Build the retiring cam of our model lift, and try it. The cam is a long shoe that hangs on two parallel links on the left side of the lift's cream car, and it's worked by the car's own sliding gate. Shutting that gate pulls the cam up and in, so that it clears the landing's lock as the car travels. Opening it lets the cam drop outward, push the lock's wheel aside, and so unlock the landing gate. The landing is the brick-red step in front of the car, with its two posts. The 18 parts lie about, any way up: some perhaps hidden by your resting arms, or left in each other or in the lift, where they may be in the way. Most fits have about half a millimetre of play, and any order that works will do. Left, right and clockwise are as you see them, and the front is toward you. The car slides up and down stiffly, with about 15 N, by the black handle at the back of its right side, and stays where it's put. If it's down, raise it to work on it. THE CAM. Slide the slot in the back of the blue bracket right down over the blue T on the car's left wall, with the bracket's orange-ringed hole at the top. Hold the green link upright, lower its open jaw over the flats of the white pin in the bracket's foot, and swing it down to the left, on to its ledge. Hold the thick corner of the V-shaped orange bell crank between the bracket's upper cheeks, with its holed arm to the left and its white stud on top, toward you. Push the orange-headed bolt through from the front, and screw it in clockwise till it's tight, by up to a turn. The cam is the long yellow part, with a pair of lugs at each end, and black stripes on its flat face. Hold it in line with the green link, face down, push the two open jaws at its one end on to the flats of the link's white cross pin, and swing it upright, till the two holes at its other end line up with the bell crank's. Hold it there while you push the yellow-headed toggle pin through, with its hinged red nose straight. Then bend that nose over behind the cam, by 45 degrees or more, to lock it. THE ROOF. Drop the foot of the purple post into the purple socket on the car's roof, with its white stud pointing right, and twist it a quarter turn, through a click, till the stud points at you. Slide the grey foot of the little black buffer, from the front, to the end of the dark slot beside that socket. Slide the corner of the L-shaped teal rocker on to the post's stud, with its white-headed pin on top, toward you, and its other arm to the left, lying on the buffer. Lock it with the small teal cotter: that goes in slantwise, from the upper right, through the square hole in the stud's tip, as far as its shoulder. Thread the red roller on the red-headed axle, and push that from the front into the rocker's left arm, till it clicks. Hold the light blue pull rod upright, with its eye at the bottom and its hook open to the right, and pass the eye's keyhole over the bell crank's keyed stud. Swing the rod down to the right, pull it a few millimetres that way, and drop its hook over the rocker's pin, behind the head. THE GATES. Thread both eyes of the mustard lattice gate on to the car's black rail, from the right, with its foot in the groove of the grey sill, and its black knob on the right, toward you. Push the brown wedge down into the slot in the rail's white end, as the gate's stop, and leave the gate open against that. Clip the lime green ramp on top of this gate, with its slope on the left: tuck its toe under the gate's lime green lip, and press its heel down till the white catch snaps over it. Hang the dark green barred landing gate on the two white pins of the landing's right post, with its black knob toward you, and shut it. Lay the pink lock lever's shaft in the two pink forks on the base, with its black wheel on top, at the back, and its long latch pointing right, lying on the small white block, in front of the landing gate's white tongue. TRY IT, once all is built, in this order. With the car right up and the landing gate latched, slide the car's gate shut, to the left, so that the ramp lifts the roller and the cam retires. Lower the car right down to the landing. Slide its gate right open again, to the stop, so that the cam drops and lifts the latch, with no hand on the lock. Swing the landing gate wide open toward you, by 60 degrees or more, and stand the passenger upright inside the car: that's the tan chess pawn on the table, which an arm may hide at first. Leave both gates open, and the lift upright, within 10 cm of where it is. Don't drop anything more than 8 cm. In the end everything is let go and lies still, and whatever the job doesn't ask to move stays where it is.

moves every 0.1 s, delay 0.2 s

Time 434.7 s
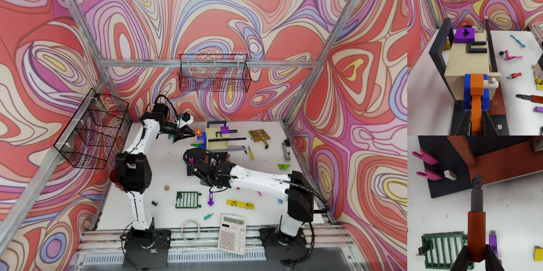C551 R506689340484589543597522490017 L491660384590543506507500400010

R490451529505491519490
R483454532508493520490
R473453523511492520490
R469453517512491519490
